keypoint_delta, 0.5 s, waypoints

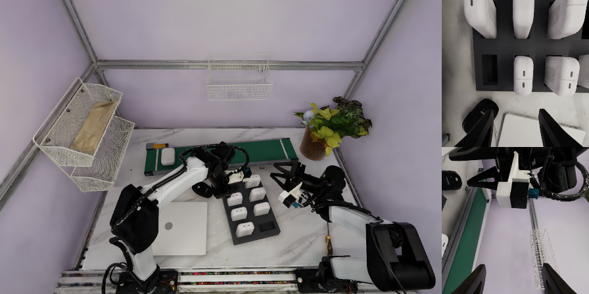R 206 658 434, -91 1 42, 0 -100 2, 61. L 30 749 406, 30 95 10, 23 3 -97, 47. Camera 887, 1 77 64, 100 -1 0

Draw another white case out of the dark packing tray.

R500500500500496500500505500 L500503496496500487496504497
